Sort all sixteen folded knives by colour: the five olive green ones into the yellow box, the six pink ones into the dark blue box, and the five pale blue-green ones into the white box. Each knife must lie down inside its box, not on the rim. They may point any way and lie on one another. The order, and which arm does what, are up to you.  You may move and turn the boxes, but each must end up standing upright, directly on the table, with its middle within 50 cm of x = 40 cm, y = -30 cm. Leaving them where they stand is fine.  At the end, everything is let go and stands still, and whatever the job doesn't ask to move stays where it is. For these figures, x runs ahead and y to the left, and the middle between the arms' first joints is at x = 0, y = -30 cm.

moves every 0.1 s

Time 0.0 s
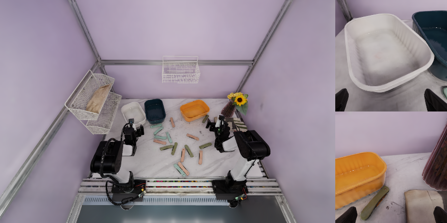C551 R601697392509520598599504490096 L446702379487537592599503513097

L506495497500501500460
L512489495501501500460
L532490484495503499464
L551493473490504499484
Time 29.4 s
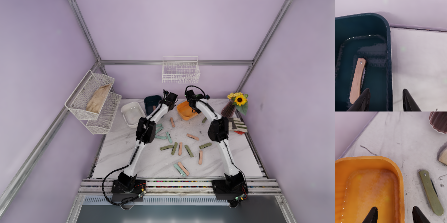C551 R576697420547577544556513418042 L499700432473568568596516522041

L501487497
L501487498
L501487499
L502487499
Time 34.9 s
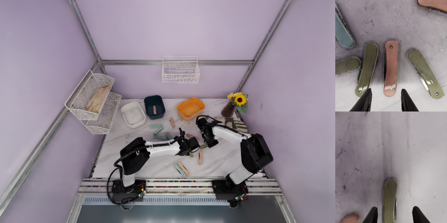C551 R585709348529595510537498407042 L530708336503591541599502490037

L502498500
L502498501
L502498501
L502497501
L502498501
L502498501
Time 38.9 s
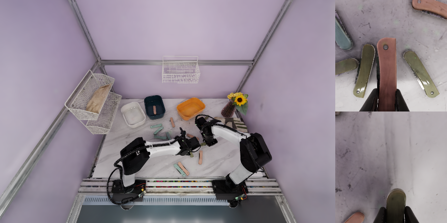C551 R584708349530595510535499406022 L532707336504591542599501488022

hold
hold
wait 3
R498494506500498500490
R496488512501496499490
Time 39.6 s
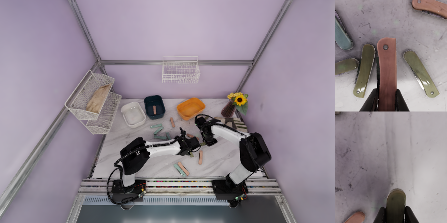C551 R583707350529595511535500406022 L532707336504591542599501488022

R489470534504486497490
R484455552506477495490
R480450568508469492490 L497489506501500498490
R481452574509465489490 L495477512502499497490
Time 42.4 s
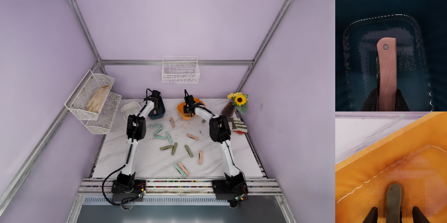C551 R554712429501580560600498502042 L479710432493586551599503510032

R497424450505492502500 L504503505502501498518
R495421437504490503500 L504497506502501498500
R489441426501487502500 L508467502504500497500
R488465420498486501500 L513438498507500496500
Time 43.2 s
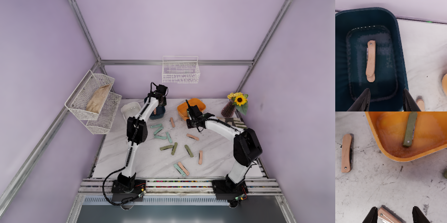C551 R552697379491587549597496524042 L496686421495582558599498511041

R490517423497488502500 L559518439496488499500
R489516426498489503500 L552540443495485499500
R489516430497491504500 L539558455495485501500
R489517432497492504500 L531563466497486501500
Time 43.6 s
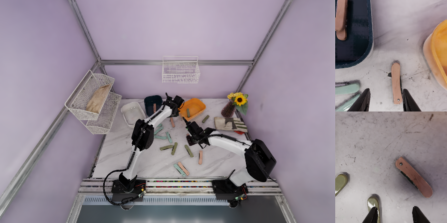C551 R550705351488591539592496538042 L515697401490586550599501517041

R491512452498495504500 L516547486501488500500
R494508469499498504500 L506538499502490500500
R496501490501501504500 L499527506502492500500
R499499498502502504500 L497520507502494501500
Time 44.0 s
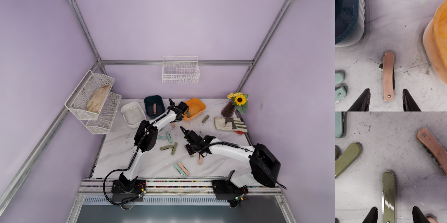C551 R548709340487593535591497542042 L519703397488586550597500523041

R499497502502501504500 L496519505501496501500
R499497502502501504500 L496519503500497502500
R498496502502501504500 L496520502499497502500
R498496502502501504500 L496518503499497502500
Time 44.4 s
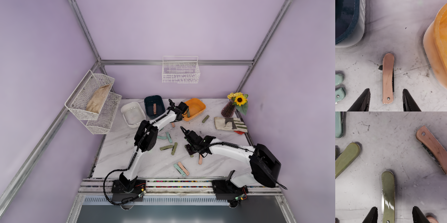C551 R549709340487593535591498541042 L519704398487585551597499525041

R498497502502500504500 L497516502
R498498502502500503500 L497512501
R498499502 L498505501
R498499501 L498500501
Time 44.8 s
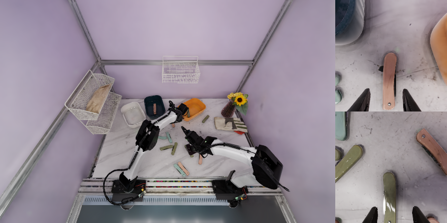C551 R548708340484592537591499541042 L518708398485585550596501526041

L498499501
hold
hold
hold
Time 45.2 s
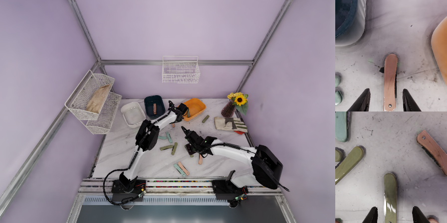C551 R548708341484591537591500541042 L518708398485585550596501527041

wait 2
R497514501 L502512502
R494527502500501499500 L503525505500501500500
R494533502 L503530506
R494532502 L502533505
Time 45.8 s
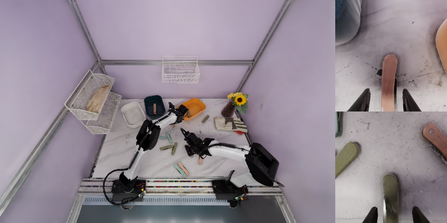C551 R548715340485592536591499541042 L518714399485585550596502527041

R494521503 L502525504
R494512505 L502517504
R496510504 L503512503
R498511502 L502513502
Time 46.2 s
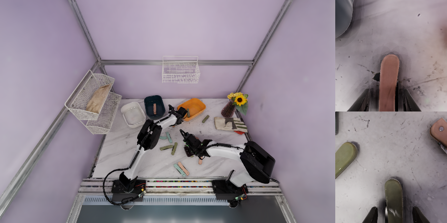C551 R546718341483591537591500541042 L518719399485585550596501527041

R501513500 L501515500
R502513499 L500517499
R502513499 L499520497
R502513499 L499524493497502500500
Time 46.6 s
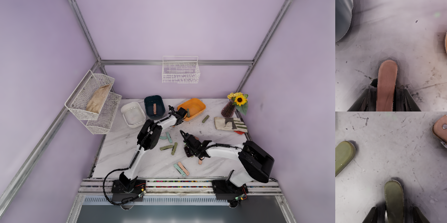C551 R546719341482591538591501541042 L518719402485582555596499528041

R503513498499501497460 L499524491495503500460
R504513497498501497460 L499524489493503500460
R504513495497501496479 L502524488492503499479
R505513495497501496479 L502524488491503499479
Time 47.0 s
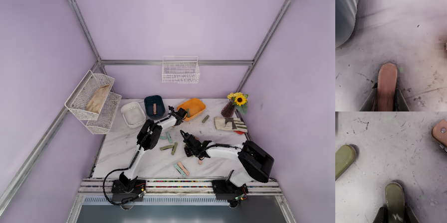C551 R546719342482590540592501540022 L517719402483581557596500529022

R505513495497501496479 L502524488491503499479
R503497497497500496490 L503501490491503499490
R501480498497500496490 L505479492491503499490
R501467498497500496490 L505466492492503499490
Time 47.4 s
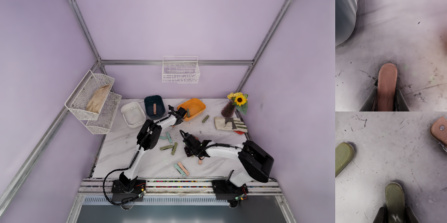C551 R546718341484591538592499540022 L517717401484583553596501528022

R499454500 L505456495495503499490
R499462500 L503468494496502499490
R501477498 L502479493496502499490
R503492497 L503485494497502499490
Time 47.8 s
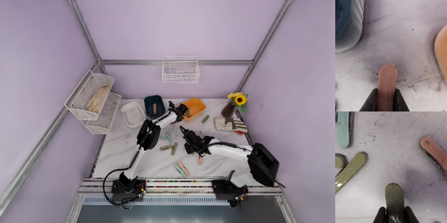C551 R545709342483591538592500540022 L518711401483584551596503527022

R502496498 L504486496498502498490
R499495500 L506484499500502497490
R497494501 L506485500500502497490
R497493502 L506486500501502497490
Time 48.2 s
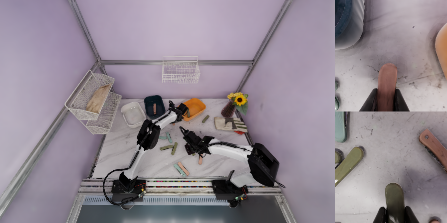C551 R546709341486592536592499540022 L518710400484585549596503527022

R497494503 L504488500
R498496503 L503491499
R499498501 L502492500
R500498501 L501495500
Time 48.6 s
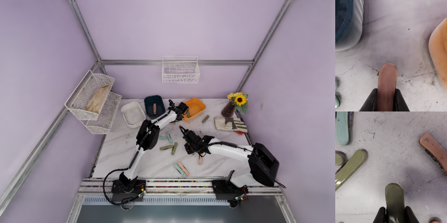C551 R546708341485592537592499540022 L518708400486585550597501526022

hold
hold
hold
hold
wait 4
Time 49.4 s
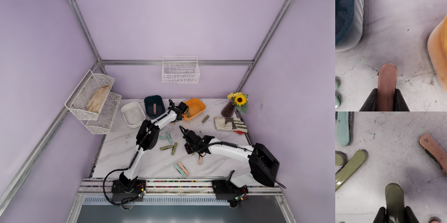C551 R546708341485592537592499540022 L518707400486585550597501526022

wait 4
R500495506 L491484498502500499490
R501489512 L483467496504500497490
R502471534501498501490 L456450490506502498490
R504459553501497501490 L432438490507503498490
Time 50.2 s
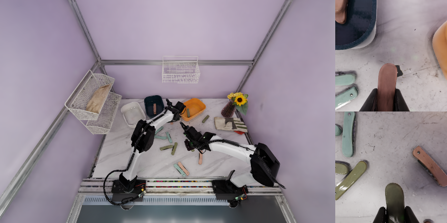C551 R546700349483590540592500538022 L510699396486585551597501524022

R505460568501495500490 L420449496507504499490
R505473570499492499490 L423465506507505500490
R505497566497490497490 L440488519506508501490
R505512565496489497490 L454503527504510502490
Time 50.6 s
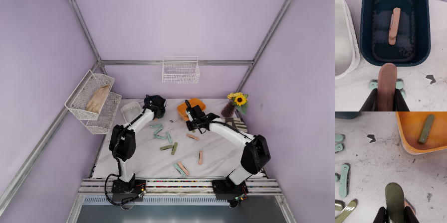C551 R548686375482587546593499537022 L482686396486581557597499525022

R502517566496488498490 L471515543502511502490
R500516570498488500490 L481521554502511502490
R499513573499489501490 L496522572502511501490
R499512573499489502490 L505521583503511501490
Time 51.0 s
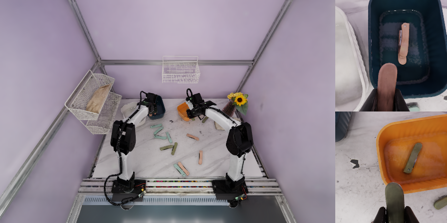C551 R550687401480586547591498542022 L474691412488580559598501518022

R499514572499490502490 L516525589504510500490
R500517569498490502490 L521533586504509500490
R500522554500491502490 L518552559500507500490
R499526539501491503490 L512569531495505501490
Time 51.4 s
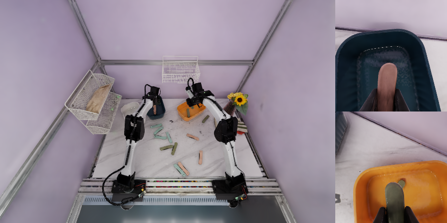C551 R551686426476582553589496546022 L479698438493576565599500511022

R498538514495492501490 L505564507492503501490
R495543506492494500490 L503546505496502500490
R494541502494495501490 L502525507
R495540499497496502490 L502516507
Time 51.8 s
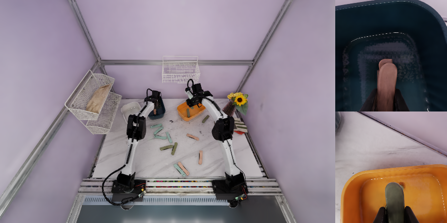C551 R552693429476583550588497548022 L480709437492579561600502510022

R496563497495496501490 L502510507501501499519
R496579498494497501490 L502505506502501499519
R494557504498497502490 L502506505501500499516
R494544506499497503490 L502506505
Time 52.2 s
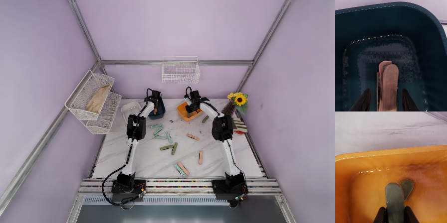C551 R552710428477586545587498549022 L480709438493579561600502509039

R495534504499497503490 L502507505
R496528500498497502490 L502506505
R496521499498497502519 L501506505
R496515499498497502519 L502506505
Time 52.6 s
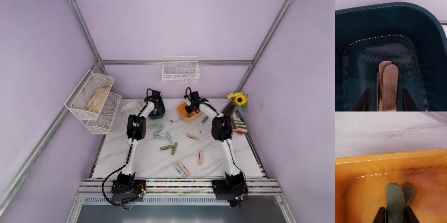C551 R552711429476585546587498549031 L480708438493578562600502509039

R496493500501497503517 L502484502503503499500
R496471501504497504500 L502463499504506499500
R493452495503495504500 L502453483498517503500
R491434489503492503500 L502440468493526507500
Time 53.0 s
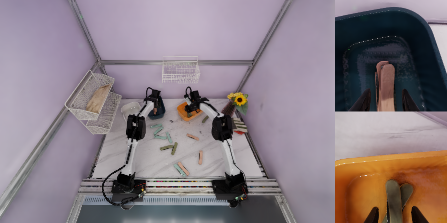C551 R552707429476585547587497549039 L481704437497579561600503501039

R480425469503484502500 L501443455488535511500
R471430447500476501500 L502456447485540514500
R461457425497468498500 L503478441481544516500
R453484415494463497500 L503497436478545517500
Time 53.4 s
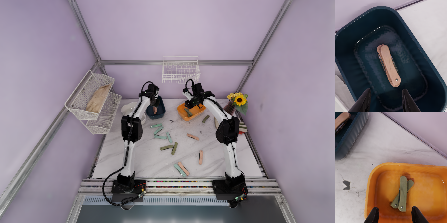C551 R545682416468582547576493565039 L481691425506586551593514466039

R453510412492461495500 L503504434476546517500
R455519417493461495500 L502503434476546516500
R458518420494461496500 L502498433477547515500
R458510420496461498500 L503494434478547514500
